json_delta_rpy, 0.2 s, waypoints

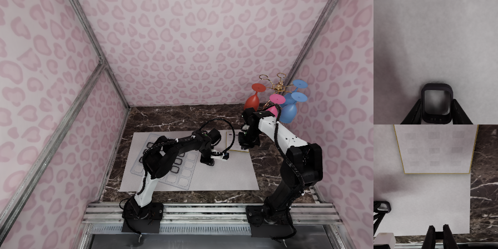R 308 -221 119, -4 9 -100, -13 -99 -8, 12. L 267 -42 23, -7 -25 -97, -98 18 3, 37. Camera -117 36 887, 60 6 -79, 4 -100 -5

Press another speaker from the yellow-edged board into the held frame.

{"right": {"position": {"x": 0.0, "y": 0.0, "z": 0.4}, "rotation": {"roll": 0.0, "pitch": -0.1, "yaw": 0.0}, "grip": 0.00}, "left": {"position": {"x": 1.4, "y": -1.3, "z": 2.0}, "rotation": {"roll": -0.3, "pitch": -0.3, "yaw": -0.3}, "grip": 0.35}}
